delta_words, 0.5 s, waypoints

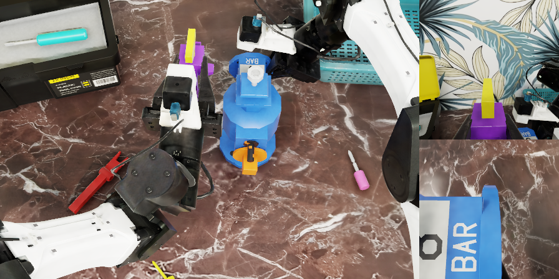R 94 765 469, -54 84 1, 4 2 100, 9. L -34 590 372, 11 -17 98, 99 1 -11, 32. Camera 857, -1 91 41, 100 1 0

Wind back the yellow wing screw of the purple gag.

R left 2 away 4 cw 1 close 9 L right 22 down 2 near 2 tipaway 1 ccw 2 close 32
